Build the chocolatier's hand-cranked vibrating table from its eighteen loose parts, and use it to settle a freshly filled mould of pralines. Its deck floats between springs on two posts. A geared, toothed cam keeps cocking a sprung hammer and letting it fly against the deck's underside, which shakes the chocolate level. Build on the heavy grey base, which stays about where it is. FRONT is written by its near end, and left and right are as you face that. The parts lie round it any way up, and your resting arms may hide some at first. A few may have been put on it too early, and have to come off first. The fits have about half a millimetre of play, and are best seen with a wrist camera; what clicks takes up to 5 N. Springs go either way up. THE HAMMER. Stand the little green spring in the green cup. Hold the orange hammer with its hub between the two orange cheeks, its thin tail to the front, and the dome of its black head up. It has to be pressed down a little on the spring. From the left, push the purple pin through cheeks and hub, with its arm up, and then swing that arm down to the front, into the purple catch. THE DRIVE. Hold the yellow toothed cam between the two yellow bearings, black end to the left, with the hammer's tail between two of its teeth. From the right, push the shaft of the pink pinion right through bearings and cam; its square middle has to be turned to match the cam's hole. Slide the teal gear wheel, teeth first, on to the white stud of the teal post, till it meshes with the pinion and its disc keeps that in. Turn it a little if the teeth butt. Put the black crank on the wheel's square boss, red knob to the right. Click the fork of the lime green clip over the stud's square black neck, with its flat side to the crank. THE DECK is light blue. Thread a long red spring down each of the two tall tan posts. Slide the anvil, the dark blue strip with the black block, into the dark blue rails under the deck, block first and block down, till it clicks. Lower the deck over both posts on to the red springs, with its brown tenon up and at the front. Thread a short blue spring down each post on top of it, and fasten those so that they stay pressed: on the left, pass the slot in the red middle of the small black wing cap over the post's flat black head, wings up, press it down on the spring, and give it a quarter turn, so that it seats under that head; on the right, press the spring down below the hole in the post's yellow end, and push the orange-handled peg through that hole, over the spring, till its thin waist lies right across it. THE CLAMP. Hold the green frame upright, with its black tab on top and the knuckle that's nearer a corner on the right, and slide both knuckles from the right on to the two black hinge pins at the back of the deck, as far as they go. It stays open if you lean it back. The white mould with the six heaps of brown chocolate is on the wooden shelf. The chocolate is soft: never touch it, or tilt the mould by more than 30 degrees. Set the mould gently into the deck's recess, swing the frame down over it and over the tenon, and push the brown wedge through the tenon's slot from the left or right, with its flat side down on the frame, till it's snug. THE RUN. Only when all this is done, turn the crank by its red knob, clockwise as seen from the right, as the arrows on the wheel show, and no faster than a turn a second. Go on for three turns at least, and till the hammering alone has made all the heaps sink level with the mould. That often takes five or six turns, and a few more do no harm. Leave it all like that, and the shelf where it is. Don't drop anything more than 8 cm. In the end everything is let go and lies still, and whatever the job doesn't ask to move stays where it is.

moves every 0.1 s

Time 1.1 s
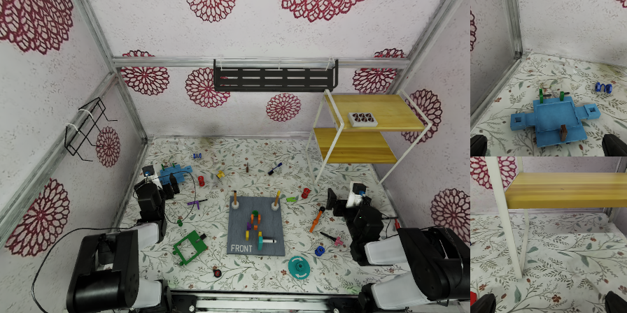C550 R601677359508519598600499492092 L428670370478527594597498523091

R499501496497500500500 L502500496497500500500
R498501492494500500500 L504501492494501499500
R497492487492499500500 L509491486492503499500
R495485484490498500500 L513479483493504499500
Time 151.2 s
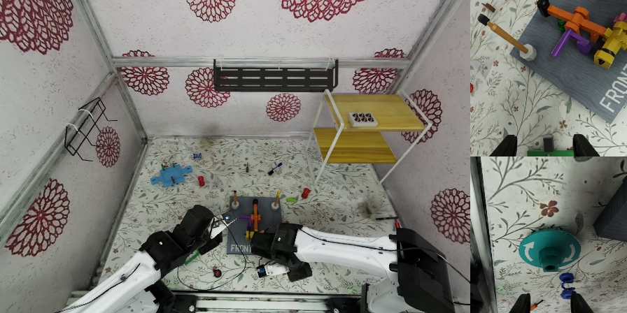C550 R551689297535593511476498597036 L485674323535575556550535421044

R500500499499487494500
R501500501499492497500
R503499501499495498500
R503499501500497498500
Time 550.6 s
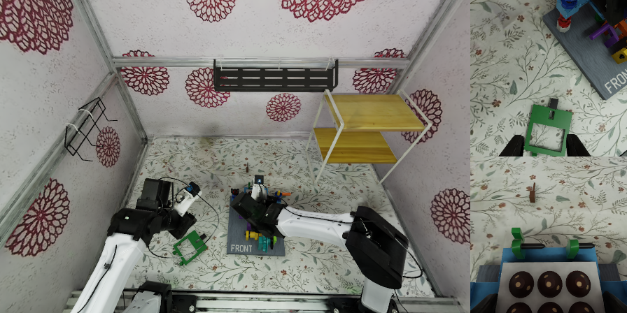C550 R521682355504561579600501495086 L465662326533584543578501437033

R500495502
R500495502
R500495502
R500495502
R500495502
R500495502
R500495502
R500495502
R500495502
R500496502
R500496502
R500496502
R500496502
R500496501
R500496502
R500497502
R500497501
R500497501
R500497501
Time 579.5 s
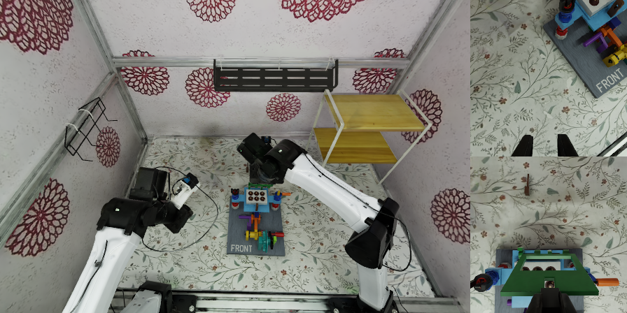C550 R525652359503587549600499495016 L465652325532585542578501438019

R498497500
R498497500
R498498500
hold
hold
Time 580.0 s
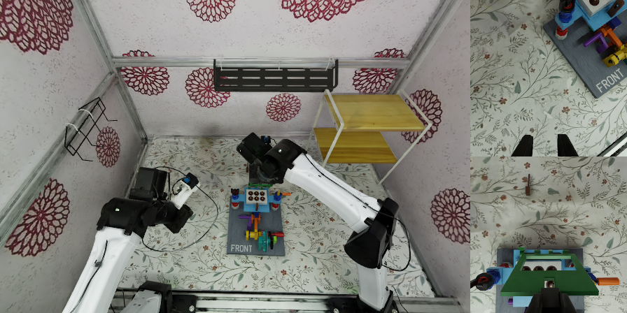C550 R525652359503587549600499495016 L465652325532585542578501438019

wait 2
R500498501500501502490
R501498502
R501497502500500503490
R500497502500500503490
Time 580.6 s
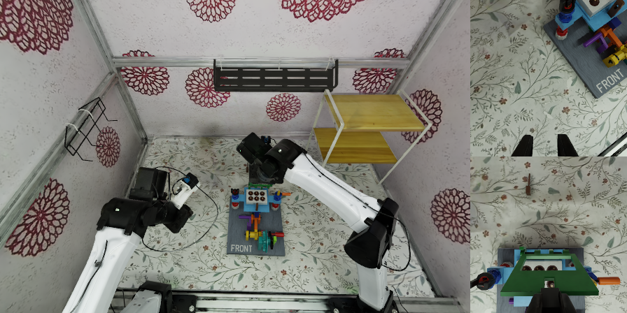C550 R525652359503587548600500495016 L465652325532585542578501438019

R497497500501499503490
R495497499501499503490
R496497499
R496497500
R495497500
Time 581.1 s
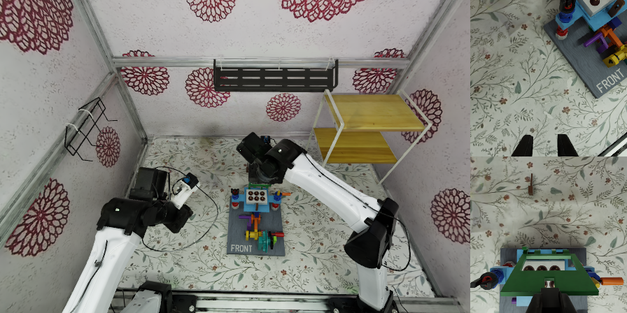C550 R524652359502587548600501495016 L465652325532585542578501438019

R493497500501499503490
R492497500501499503490
R492497500501499503490
R491497500501499503490
R490497500501499503490
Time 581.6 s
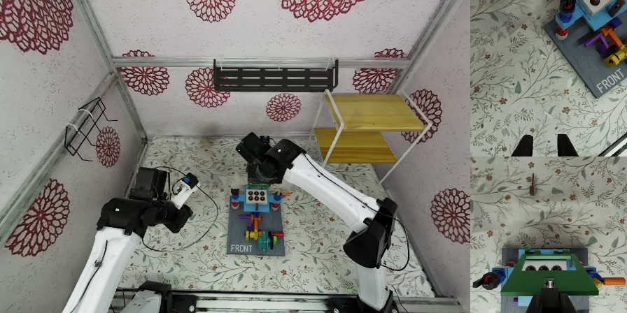C550 R523652359501587548600501495016 L465652325532585542578501438019

R490496500501499504490
R490497500501499504490
R490496500501499504490
R491497500501499504490
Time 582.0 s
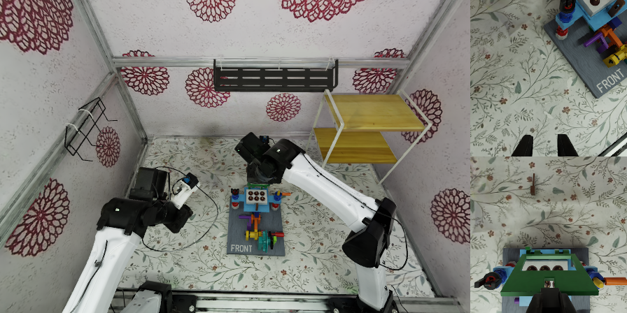C550 R523652359501588548600501495016 L465652325532585542578501438019

R491497500501499503490
R491497500501499503490
R491497500501499504490
R492497500501499503490
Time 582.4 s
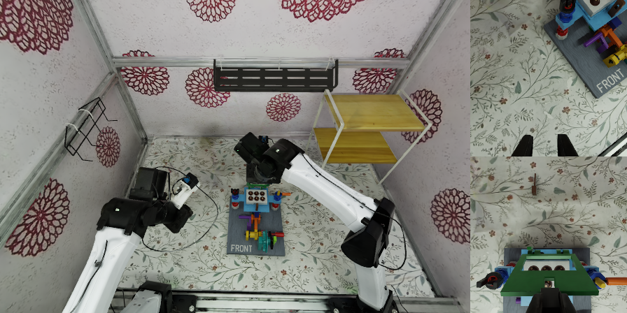C550 R522652359501587548600502495016 L465652325532585542578501438019

R493497500501499503490
R494497500501499503490
R494497500501499503490
R495497501
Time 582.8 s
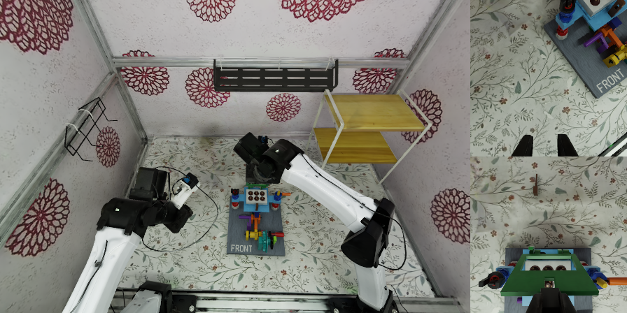C550 R522652359500587549600502495016 L465652325532585542578501438019

R496497501
R497498501
R497497501
R498498501
R498498501
R498498501
R498498501
R498498501
R498498501
R498498501
R498498501
R498497501
R498497501
R499497501
R499497501
R498499495502500501508
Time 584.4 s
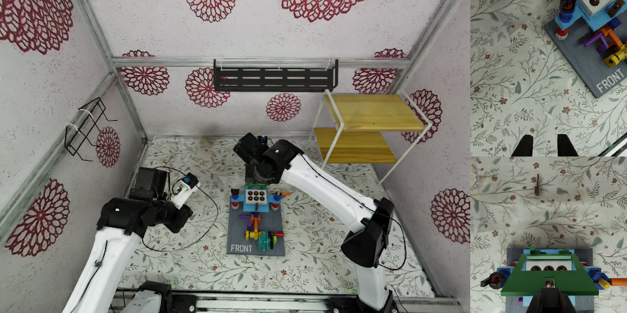C550 R521652359500587549600503496015 L465652325532585542578501438019

R498501489503500500500
R498504483505500500500
R499507477505501499500
R499510474505501499500
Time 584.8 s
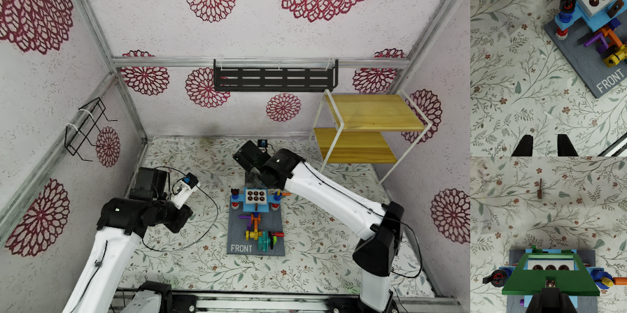C550 R521652357499584555600504496016 L465652325532585542578501438019

R500514471504501498500
R501518470503501498500
R501521469502501498500
R502524469501501497500
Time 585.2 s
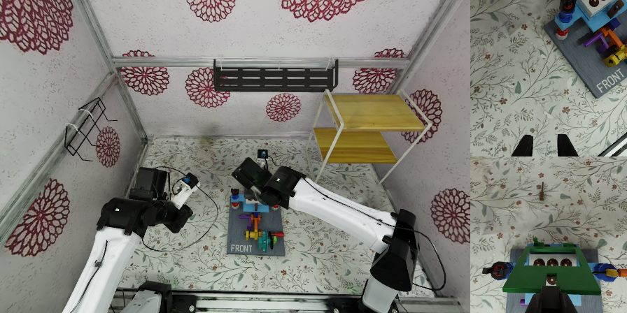C550 R520655351498577564600505496017 L465652325532585542578501438019

R502526470501501497500
R503529471501501497500
R503530473500501496500
R503526478498501496500
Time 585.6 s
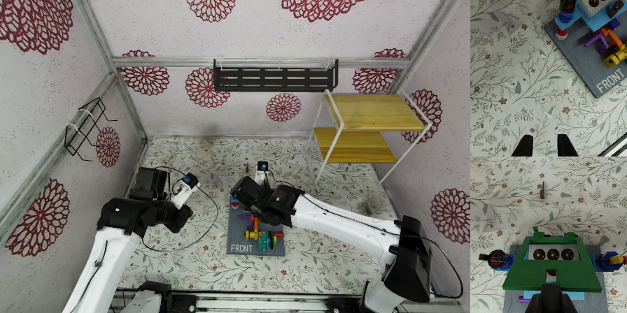C550 R519659345498572569600506496017 L465652325532585542578501438019

R503526480497501496500
R504526482497501496500
R504526482497500496500
R504526483496500495500
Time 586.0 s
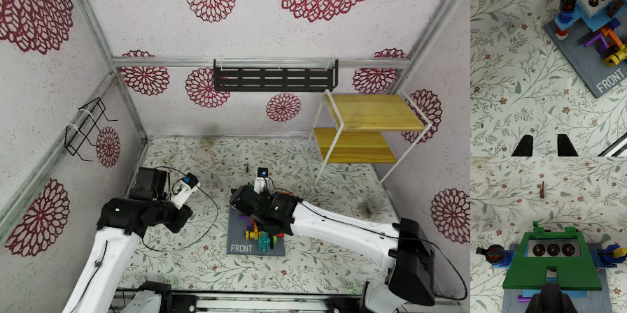C550 R519662343498569572600507496017 L465652325532585542578501438019

R504524484495500495500
R504525484495500495500
R504526484495500495500
R504527484495500495500
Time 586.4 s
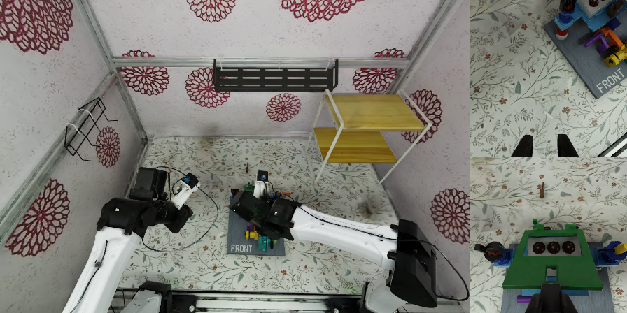C550 R519663343499567574600507496017 L465652325532585542578501438019

R504525485494500495500
R504523486493500495500
R504522487493499495500
R504522487493499495500
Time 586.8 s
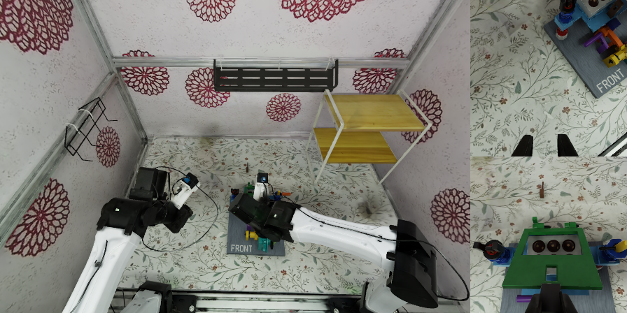C550 R519664342499567575600507495017 L465652325532585542578501438019

R504522487493499494500
R504521488493499494500
R504521488493499494500
R504521488493499494500
R504524487493499494500
R503526486494499494500
R503526486494499494500
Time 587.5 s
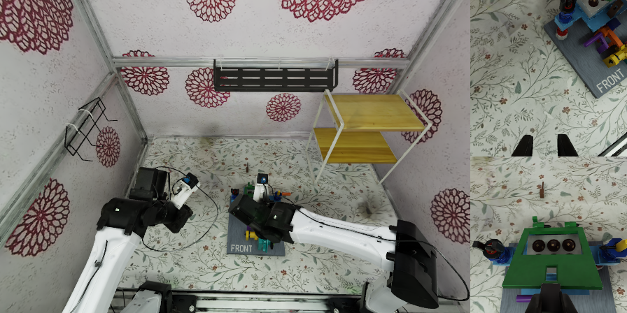C550 R519665342499566575600507495017 L465652325532585542578501438019

R502528485494499495500
R502529485494499495500
R502529486493499495500
R501529486493499495500
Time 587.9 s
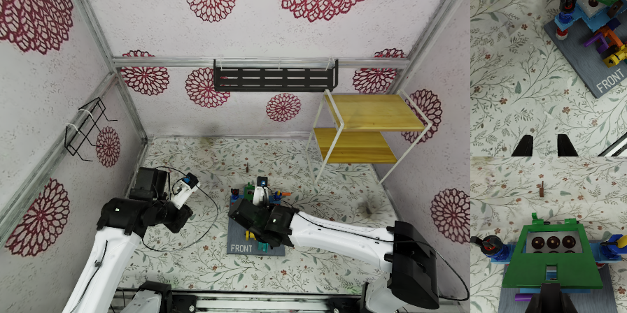C550 R519666341499565576600507495017 L465652325532585542578501438019

R501530487494499495500
R501530487494499495500
R501531487494499495500
R501532488494499495500
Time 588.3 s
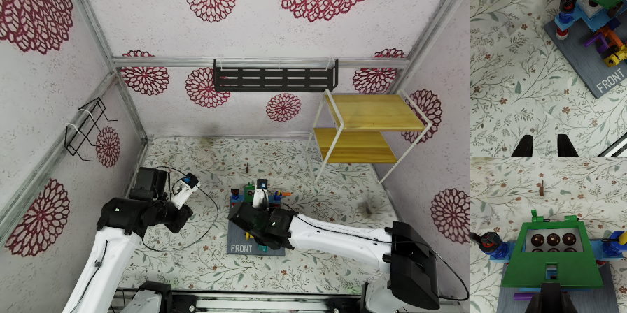C550 R519668340499564577600507496017 L465652325532585542578501438019

R502531488494499495500
R502532489495499495500
R502532489495499495500
R501531490495500495500
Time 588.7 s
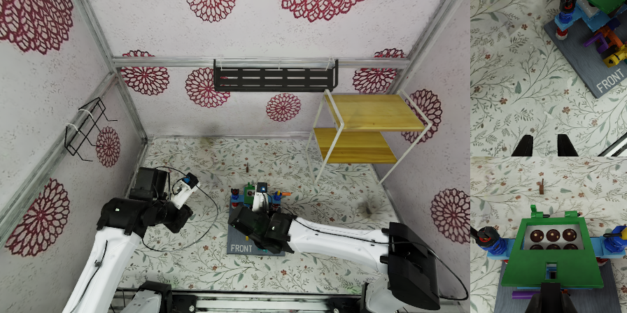C550 R519670339499563578600507496017 L465652325532585542578501438019

R501530491495500495500
R501531491495500495500
R502532491495500495500
R502533492495500495500
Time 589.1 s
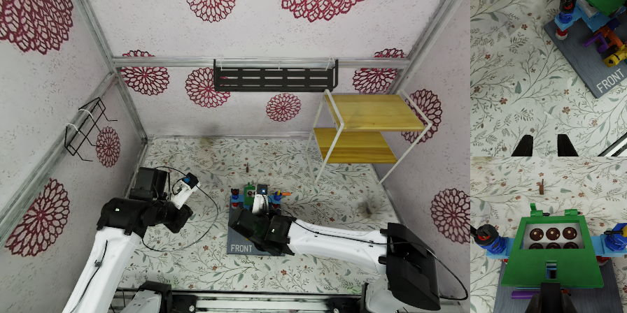C550 R519671339499561579600507496017 L465652325532585542578501438019

R501533492494499495500
R501533492494499494500
R501533493494500494500
R501533493494500494500
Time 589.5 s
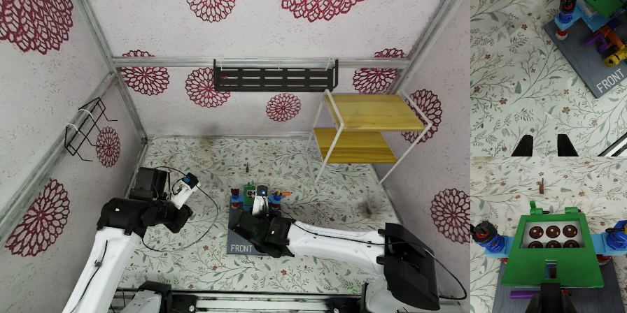C550 R519673339499561579600507496017 L465652325532585542578501438019

R502532493494500494500
R502531493494499495500
R502529493494499495500
R502528494494500494500
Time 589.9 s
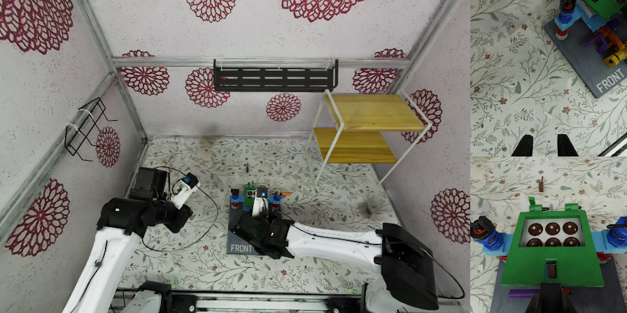C550 R519674338499561580600508496017 L465652325532585542578501438019

R500500500500500500500
hold
R501501499
hold
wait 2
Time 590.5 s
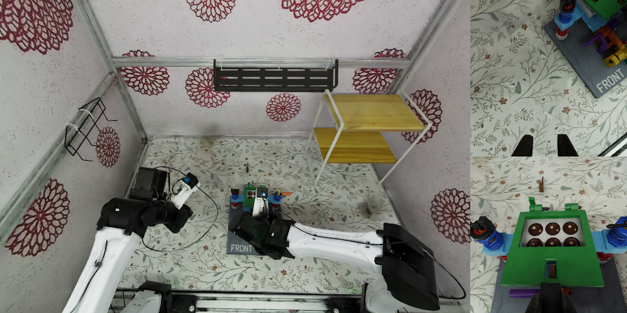C550 R519674338498560580600508496017 L465652325532585542578501438019

hold
R502499501496500498500
R504496502492500496500
R505493502488500495500
R505492501485499493500
R505495500489499493500
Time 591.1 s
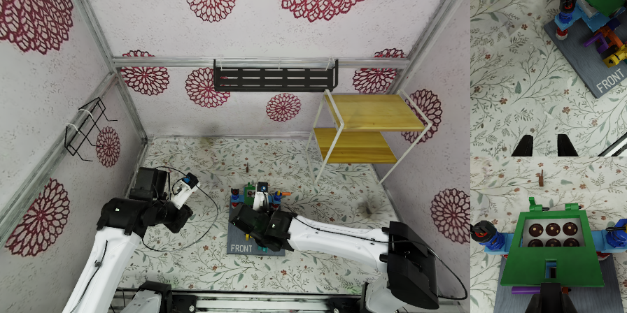C550 R519671339498568573600508495017 L465652325532585542578501438019

R505499499493500493500
R505503498496500493500
R505504499497500493500
R505505499498500493500
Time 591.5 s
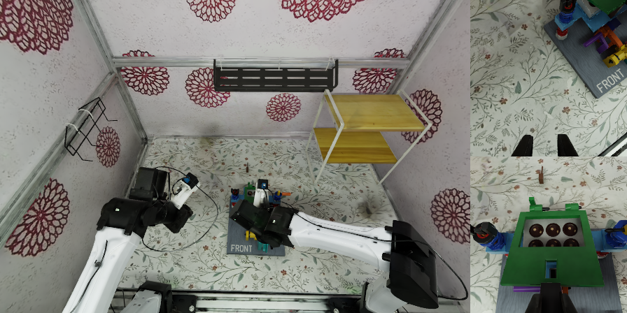C550 R519670339498570572600508495017 L465652325532585542578501438019

R505505499498500493500
R505505499498500493500
R506505499498500494500
R506506498499500495500
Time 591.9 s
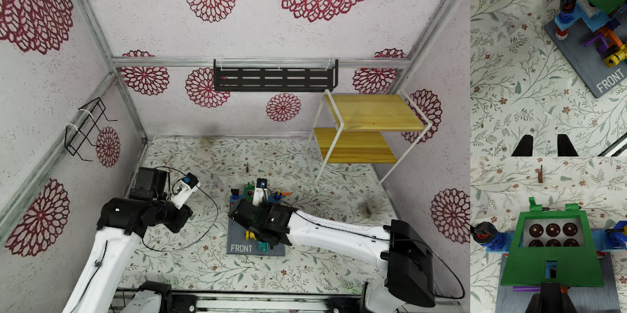C550 R519670339499570571600507495017 L465652325532585542578501438019

R506506498499500495500
R505508497500499495500
R504511495500499495500
R504511494500499495500
R504514494501499496500
R504516494501499496500
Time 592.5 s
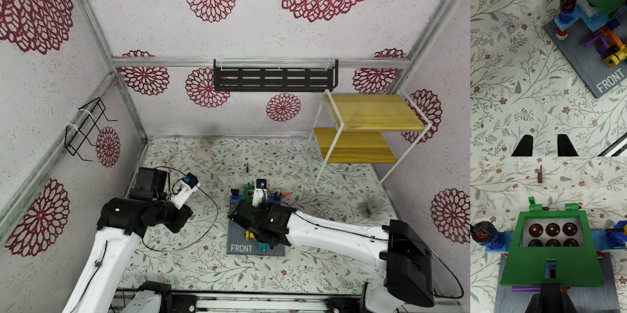C550 R519670339499570571600506495017 L465652325532585542578501438019

R504516494501499496500
R504518493501499496500
R504520493501499497500
R504520493501499497500
